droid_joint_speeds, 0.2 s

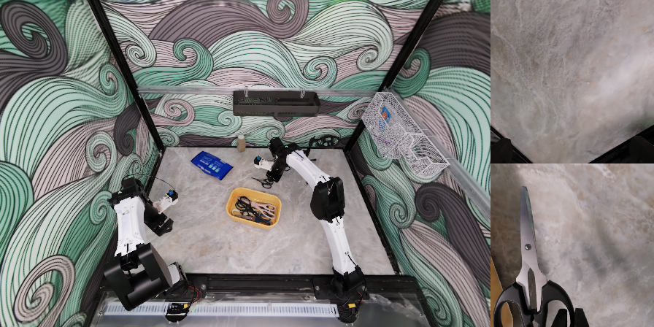R joints 25 139 129 -70 -9 -36, 458 -65 80, 11 22 -97, 88 -48 0, 5. L joints 30 74 61 -73 9 66, 202 390 138, 14 -10 -99, -60 -80 -1, 88. Camera -124 65 893, 64 0 -77, 1 -100 1

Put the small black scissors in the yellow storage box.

[0.05, -0.02, 0.37, -0.39, 0.01, -0.07, 1.00, 0.00, 0.00, 0.00, 0.00, 0.00, 0.00, 0.00]
